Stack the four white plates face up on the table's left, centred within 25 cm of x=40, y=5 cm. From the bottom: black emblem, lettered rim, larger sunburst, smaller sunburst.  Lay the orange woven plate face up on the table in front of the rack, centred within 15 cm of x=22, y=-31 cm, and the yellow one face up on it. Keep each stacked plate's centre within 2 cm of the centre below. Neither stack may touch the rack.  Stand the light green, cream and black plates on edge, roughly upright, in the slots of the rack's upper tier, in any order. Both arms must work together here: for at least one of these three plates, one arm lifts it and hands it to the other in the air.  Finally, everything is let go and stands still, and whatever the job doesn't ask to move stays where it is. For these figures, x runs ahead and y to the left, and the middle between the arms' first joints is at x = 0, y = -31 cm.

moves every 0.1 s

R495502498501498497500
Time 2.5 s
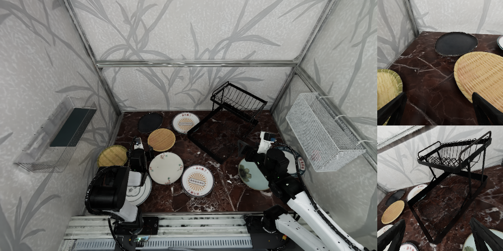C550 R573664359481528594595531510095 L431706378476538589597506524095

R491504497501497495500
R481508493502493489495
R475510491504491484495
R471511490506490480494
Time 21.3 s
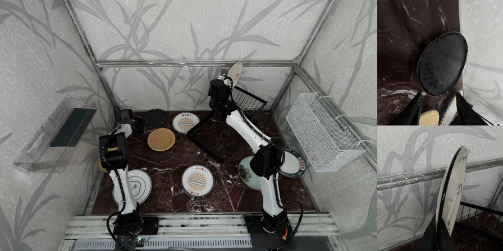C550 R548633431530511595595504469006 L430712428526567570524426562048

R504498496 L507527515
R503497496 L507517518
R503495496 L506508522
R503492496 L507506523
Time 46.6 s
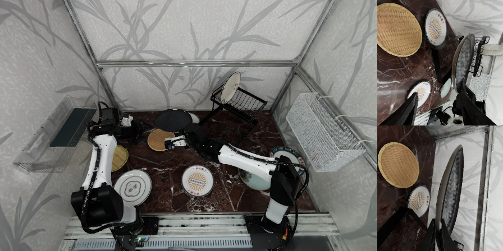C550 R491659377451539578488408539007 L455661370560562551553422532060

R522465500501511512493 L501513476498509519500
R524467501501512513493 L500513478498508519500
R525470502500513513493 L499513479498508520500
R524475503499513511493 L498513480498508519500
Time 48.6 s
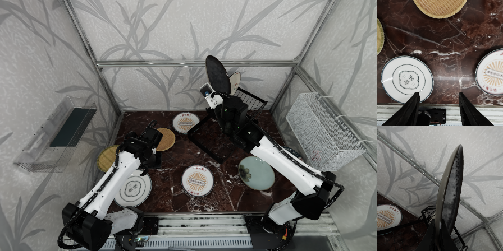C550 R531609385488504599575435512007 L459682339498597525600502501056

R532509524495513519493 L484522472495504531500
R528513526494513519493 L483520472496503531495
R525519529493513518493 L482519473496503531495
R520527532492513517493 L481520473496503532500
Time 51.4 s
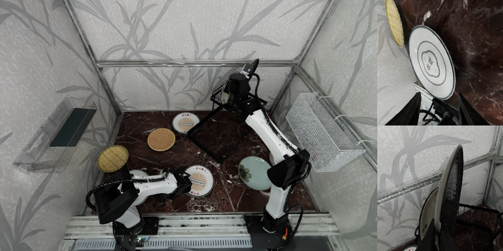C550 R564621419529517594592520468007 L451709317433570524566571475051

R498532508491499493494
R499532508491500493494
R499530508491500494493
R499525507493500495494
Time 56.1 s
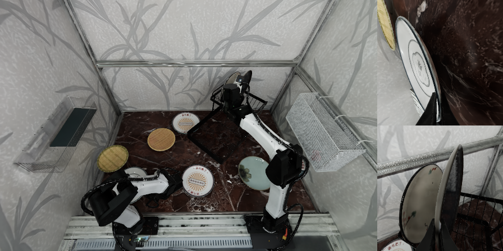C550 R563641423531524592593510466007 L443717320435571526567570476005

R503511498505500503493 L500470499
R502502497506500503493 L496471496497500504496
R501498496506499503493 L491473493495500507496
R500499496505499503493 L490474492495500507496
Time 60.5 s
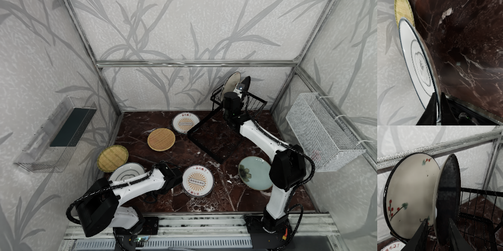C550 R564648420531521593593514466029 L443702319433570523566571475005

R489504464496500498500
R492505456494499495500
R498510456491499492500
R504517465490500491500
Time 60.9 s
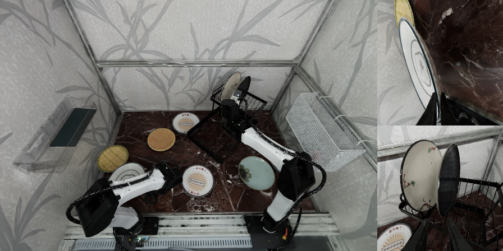C550 R560649409528524593595510469029 L443702319433570523566571475005

R508528468486500487500
R509535467483499484500
R509532471484498485500
R510527467485497484500
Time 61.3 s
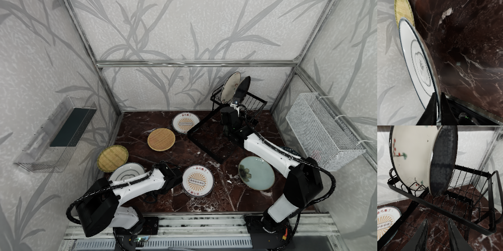C550 R562658400528534590596494472029 L443702319433570523566571475005

R511525464486496483500
R510523465487496484500
R511522464486496483506
R512524462486496482506
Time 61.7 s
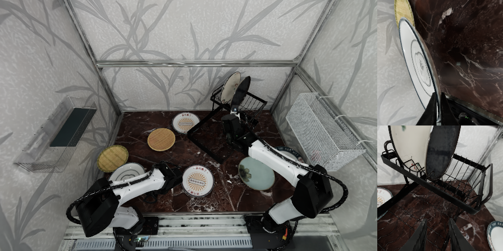C550 R563662391528540587596481478032 L443702319433570523566571475005

R512524464486496482500
R513525462485496481500
R514524462485496480500
R515524464486497481500
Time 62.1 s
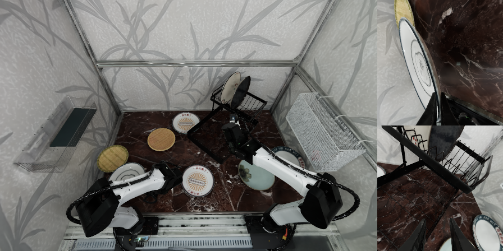C550 R565668380528546584593465488034 L443702319433570523566571475005

R516525462486497480500
R517525460485496479500
R516523463486497481500
R517523462486497480505
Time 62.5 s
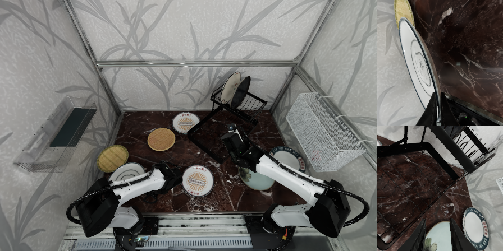C550 R567674368530553580587450500036 L443702319433570523566571475005

R519524460485497479505
R518523464487497480500
R520523462486497479500
R522522460486497477500
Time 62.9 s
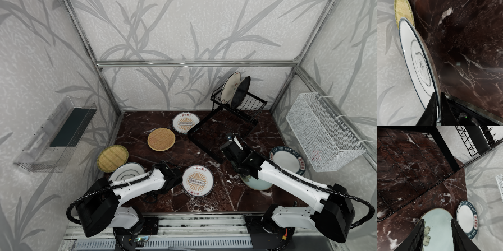C550 R569679358532557575579440512039 L443702319433570523566571475005

R520519465488498479500
R522520463487498478500 L508501504500503500496
R524520460487498478500 L516501509500506500496
R523517465489498480500 L517501510501506500496
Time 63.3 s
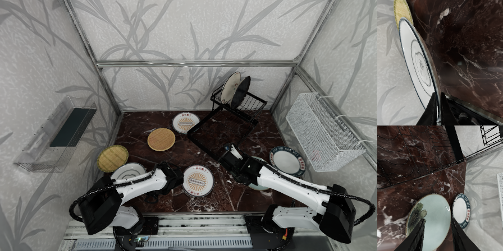C550 R571685348536561570568431525039 L444703320432570524564572472005

R524515465489498480505 L528500517502508499496
R525514467490499479505 L535500521503511499496
R524514466489498478500 L540501524503513499496
R526514465489498477500 L542501525503514499496
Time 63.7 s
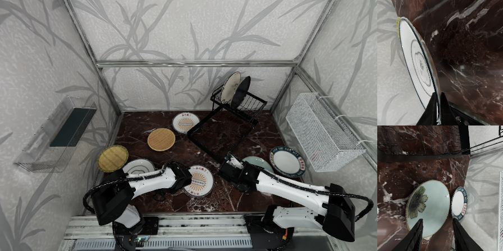C550 R574689339540563566558427535043 L453704325435569531560573466005

R526514465489498476500 L543500525503514499496
R526515465488498476500 L542500525503514499496
R527516465488498475500 L543503525503514499496
R527517465488498476500 L541505524502513500496
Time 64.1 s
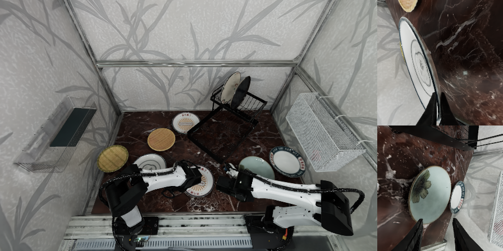C550 R576694331546562563545422544043 L465705332439568540555573460005

R526515469489499478500 L537506522502512500496
R523516481492500484500 L526511516502509499496
R520515492496501489500 L516513511502506498496
R516516499498501492500 L510514507502504498496
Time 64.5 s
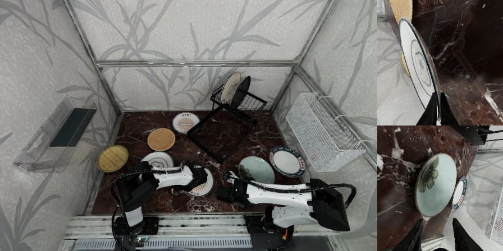C550 R578699326549562561538422549043 L472709335441568544551574456005

R512514502499500494500 L507514505502503499496
R510512503499500494500 L506512504
R510510502499499493500 L506510504
R510509502499499492500 L506509504502502499496
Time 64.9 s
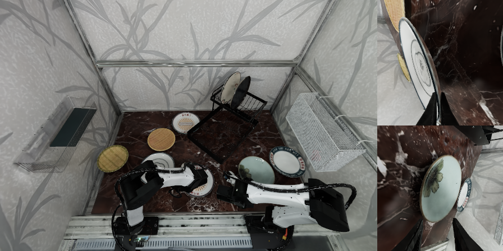C550 R578704327547564561542423548043 L473713336442568545551574456005

R512508501499499491500 L505508503
R512508502499499491500 L504508503
R513507501499499491500 L504507503
R513504501499499490500 L504505503
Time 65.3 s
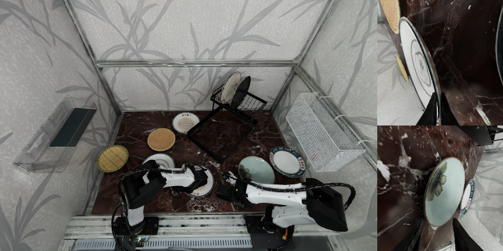C550 R577707328545565561544424548043 L473716336442568545551574455005

R513501499499499490500 L504503503
R514499499499499489500 L503501503
R515499498498499489500 L503500503
R516498498498499488500 L503500502
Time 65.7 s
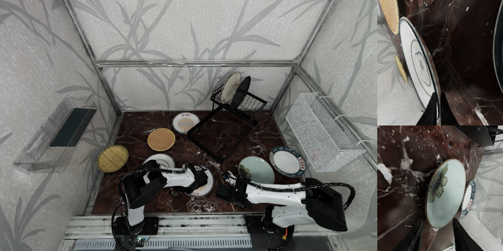C550 R577707328545565562545424548043 L473716336442568545551574456005

R516498498498499488500 L503500502
R515498498499499489500 L502500502
R512497498499499492500 L501500502
R507497499500499495500
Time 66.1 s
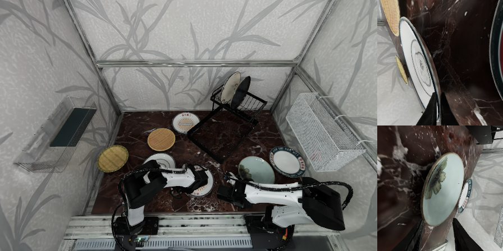C550 R580707328549562561538422549043 L474716337443567547551574456005

R504497500
R501498500
hold
hold
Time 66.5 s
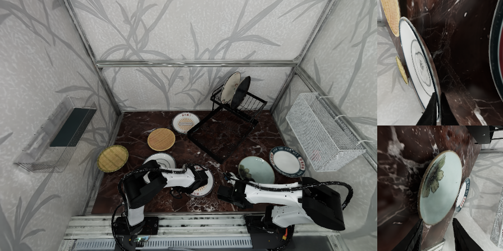C550 R581707328551561561536421549043 L474716337443567547551574456005

hold
hold
R499504501 L500500500500500500530
R500507502 L500500500499500500530
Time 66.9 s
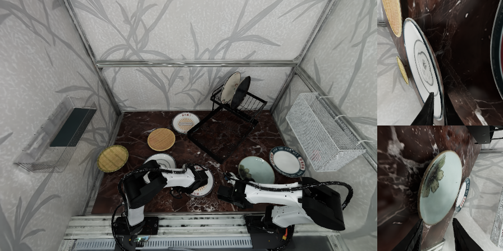C550 R581707328551561561536421549043 L474716337443566548550575456023

R501515504 L500500499499500500521
R501521506 L501501498
R500525508501501502500 L504501495
R498526510501500503500 L506500493
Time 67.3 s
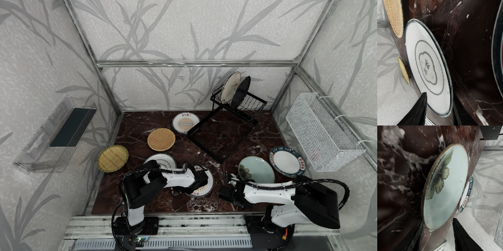C550 R584713328553560560535421550043 L474716337443566549549575456034

R498521514502500504500 L513499487
R500516516502499504500 L519497483
R500509519503499504500 L521485481499497497500
R501505520503498503500 L518473480498495496500
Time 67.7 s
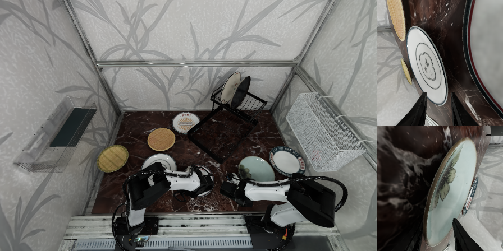C550 R587717332554561558536421549043 L480713334444564552546576455034

R497502516503497504500 L505468483499491492500
R494502511502497504500 L494466486500489488500
R492502507501497504460 L481468490503486483500
R493502506501499504460 L477471494505485479500
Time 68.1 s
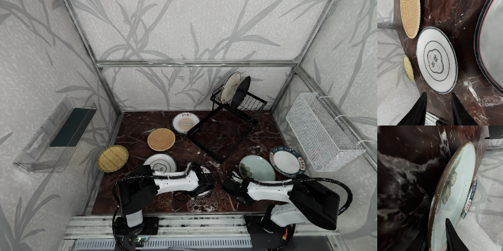C550 R587717334553560560535420549015 L480702332448567552556573462034

R494501505502499503478 L471476497506484478500
R493503502500500505493 L471479499507484478500
R494504501499500504493 L475479501508485477505
R494504501499500504493 L478479503510485477505
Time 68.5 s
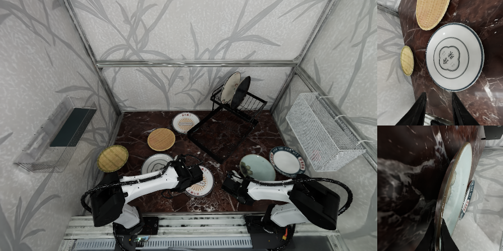C550 R588717335553559561534419548007 L469693333454571553574564478037

R494498501499500504493 L479479505511486476500
R494493500499500504493 L480479506511487476500
R494480500500500503493 L481478508512487475500
R495468500 L482477509513488475500
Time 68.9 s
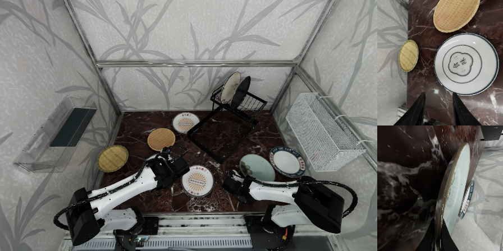C550 R586715335551561561537421548007 L459684335460572556587549498038

R497456500501500500493 L484477510513490476500
R502446500503500496494 L485477510512491476500
R508454501505500492494 L486476512512492476505
R511466502505501490494 L487476513513493475505
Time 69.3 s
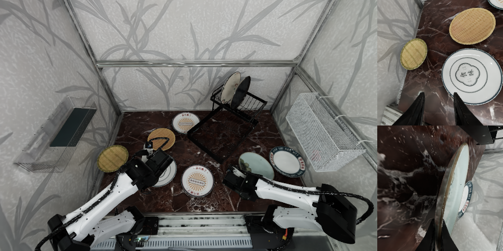C550 R584706334547566559542425551007 L448676337464571560593532518042

R512478502505501490494 L490474514514494475500
R510481504506501491494 L491472516515496475500
R506481506508500493494 L492469518516497475500
R505481507508500494494 L493466521518498475500
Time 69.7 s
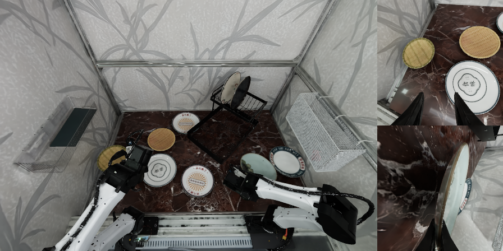C550 R585705333549566557540425552007 L438671338466570562593513535043

R504482508509500494494 L495461523520499474500
R504483508509500494494 L496455525522500474500
R504486508508500494494 L496453525523500476505
R505489507507500495494 L499455524523502480505
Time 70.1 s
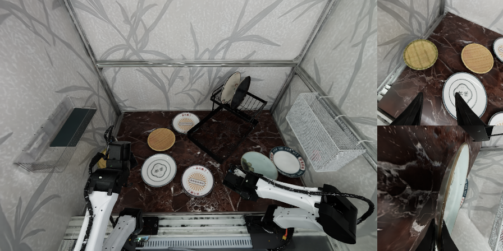C550 R585702334550563559539422549007 L429665339470569565587492549046

R504492506505499496494 L502458522522504483500
R503494504504499497494 L508462521520506488500
R502497503502500498494 L508461520520506490500
R501499501 L507461520519506492500
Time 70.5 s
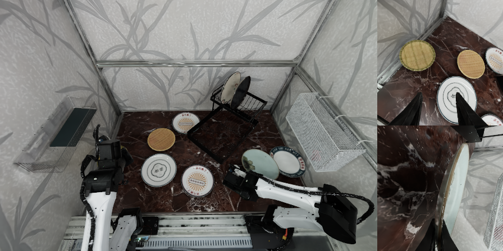C550 R586700335552559562536419546007 L427662340474568568583480552047

L503461519519504492500
L503461519519504493500
L504463519518504494500
L504463519518504494500
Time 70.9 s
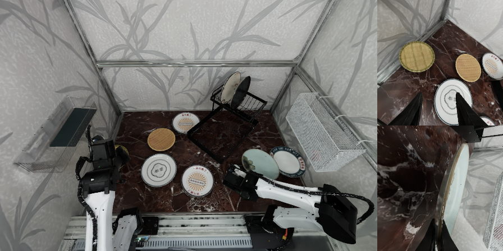C550 R586700335552559562536419546007 L424660340475567570580474554047

L503463519518504494500
L502463518518504495500
L505464518518505496500
L508465518517506497500
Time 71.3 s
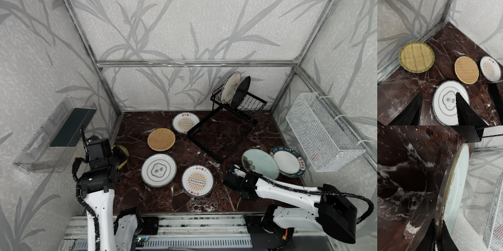C550 R586700335552559562536419546007 L423659341476566571578470555047

L509466518516506498500
L508467517516505499500
L507467516516505499500
L507468516516505499500
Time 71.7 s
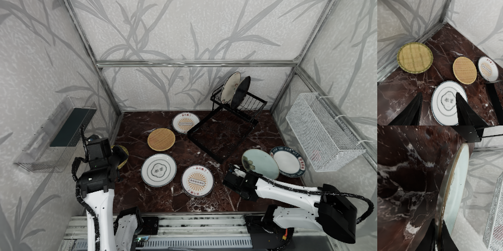C550 R586700335552559562536419546007 L423658342477565572578468554047

L506470515515505499500
L505476513512504500500
L503484509508503500500
L501490506505501501500
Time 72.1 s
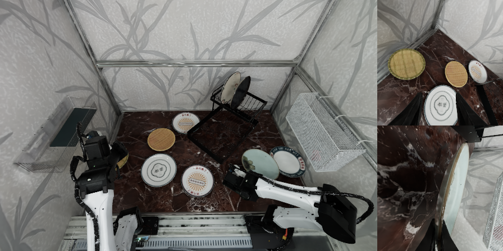C550 R586700335552559562536419546007 L425653345480559578580463548047

L500494503503500501500
L499498501
hold
hold
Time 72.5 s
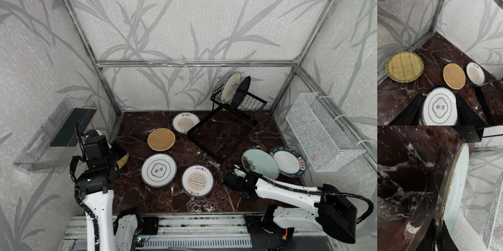C550 R586700335552559562536419546007 L425651346480556580580462546047

L499502499
L499502499
L498502499
L498502499
L499502499
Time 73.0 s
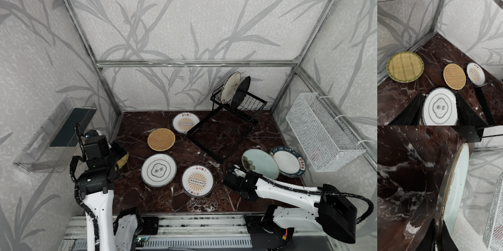C550 R586700335552559562536419546007 L425651346480556580580462547047

L500502499
hold
L500502499
L500502499
hold
L500502500
R499491504502501503494 L501502500
R499481507504503505494
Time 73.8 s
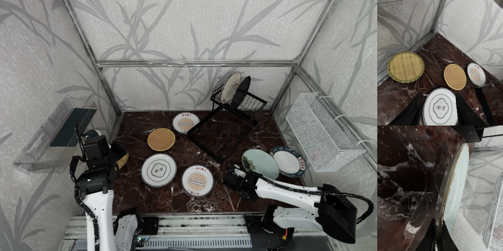C550 R586700335552559562536419546007 L424651346479556580580462547047

R497461515509505512494
R496445521512508517494
R497434524514509519494
R497432524514508519494
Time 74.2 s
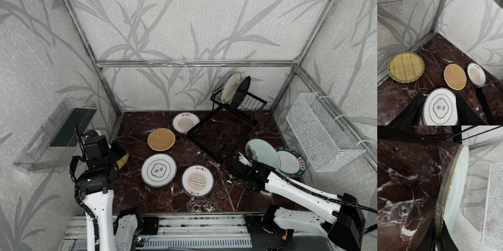C550 R585683342549559565554422531007 L424651346479556580580462547047

R497433523514508519494
R497433523514507520494
R495431525515506521494
R494430528516505522494
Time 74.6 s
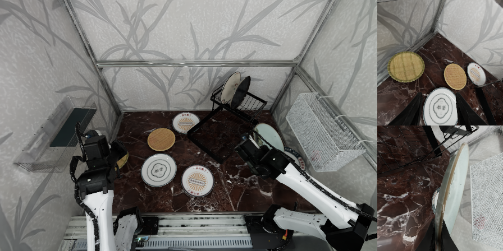C550 R586661349544558568571431513007 L424651346479556580580462547047

R491430530517503522494
R488430533518501523494
R486428534520499523494
R484425536522497524494
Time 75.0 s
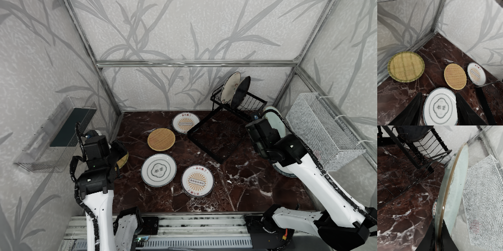C550 R586641356538555574583445498007 L424651346479556580580462547047

R482422538524495524494
R480418540527493525494
R481436532523493520494
R479436533525492520494
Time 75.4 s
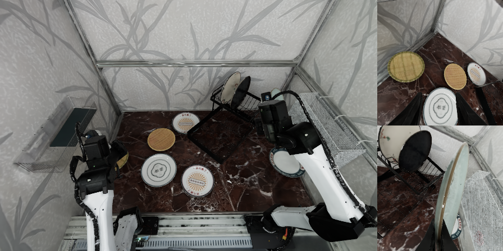C550 R584625364531550581591459491007 L424651346479556580580462547047

R477431536527492521494
R479438532525492519494
R475436538529493522494
R473437541531494524494
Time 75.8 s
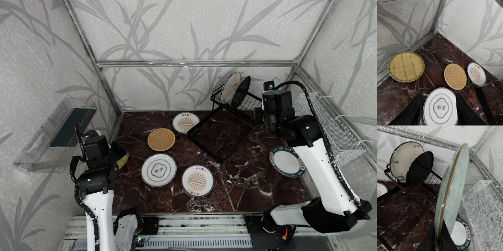C550 R582618371525545585594468489007 L424651346479556580580462547047

R468442548533496526494
R465447552534498528494
R468452544532497526494
R469458542532499525494
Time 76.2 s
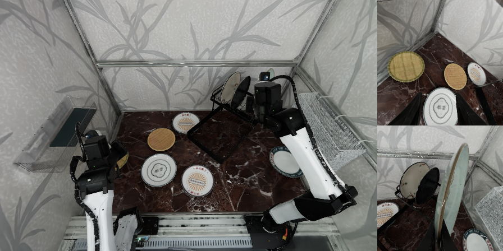C550 R576616384523537590597484482007 L424651346479556580580462547047

R470463541532500525494
R469466543532500525494
R470465539530500523494
R474462533529500522494
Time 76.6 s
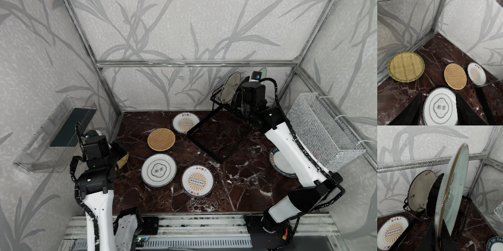C550 R568620397523529593597501476007 L424651346479556580580462547047

R481456520527499518494
R488452509525497515494
R492451503522497513494
R493453501520496511494
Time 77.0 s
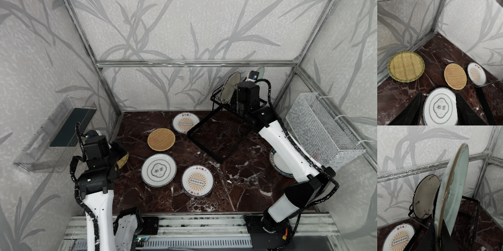C550 R566621400524525594596508473007 L424651346479556580580462547047

R493455501519496510494
R492455501519495510494
R492456501518495509494
R493459500517495508494
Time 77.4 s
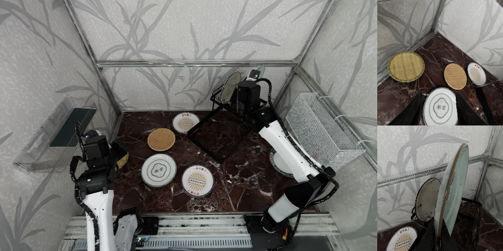C550 R565618401523522595596512474007 L424651346479556580580462547047

R494463499515496507494
R496467498513497506494
R502478500510499504494
R507491505506501502494
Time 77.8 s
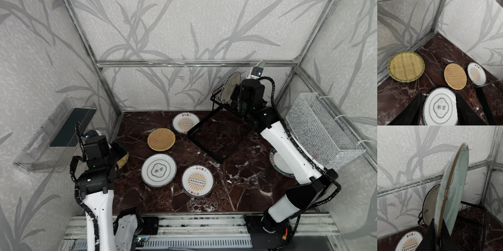C550 R564612400519515597596517478007 L424651346479556580580462547047

R513511511500503499494
R516526517495504496494
R520533519493505495494
R515525516494504496494
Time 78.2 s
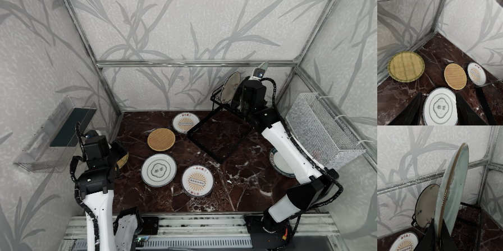C550 R569616402523517596596514475007 L424651346479556580580462547047

R509526515495503497494
R505528514496501498494
R504532515496501498494
R505529515496502498494
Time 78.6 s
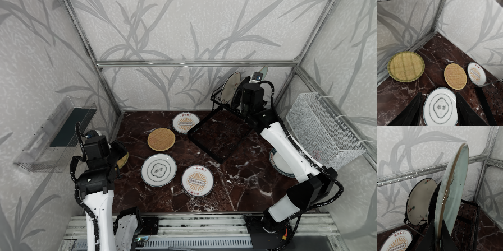C550 R571623404524522595596510474007 L424651346479556580580462547047

R505518513
R505512513
R505515513
R505517513500502499494
